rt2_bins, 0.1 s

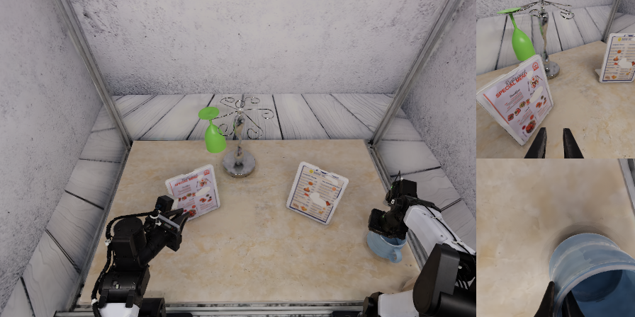R 265 -400 84, 24 -10 -96, -42 -91 -1, 8. L 239 223 242, 82 -48 -29, -50 -86 1, 16. Camera -131 73 903, 66 -1 -75, -1 -100 0

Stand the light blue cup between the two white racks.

0 128 128 128 128 128 128 255 128 128 128 128 128 128 212
